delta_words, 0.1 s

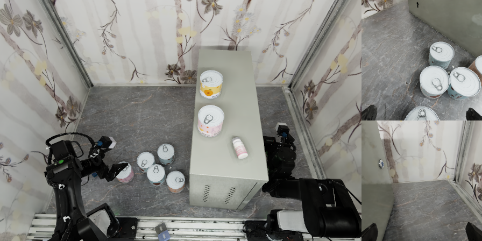R 353 762 465, 14 8 99, 99 3 -15, 94. L -259 751 348, 63 55 55, 66 1 -75, 93. Camera 926, -2 83 56, 100 2 0

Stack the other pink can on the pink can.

R right 0 tipaway 0 L left 17 down 48 near 24 tipaway 3 ccw 3 tipright 2 open 1
